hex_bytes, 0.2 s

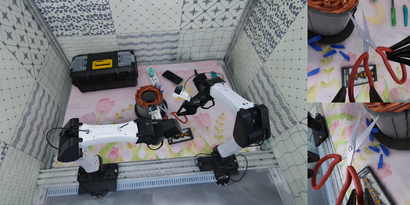R 116 761 426, -71 68 -19, 31 54 78, 9. L 40 745 352, 26 74 62, 90 -42 13, 31. Camera 930, -2 84 54, 100 2 0

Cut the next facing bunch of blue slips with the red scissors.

7AD8407597CE84C864FFF85B7F675E86881F82AA74
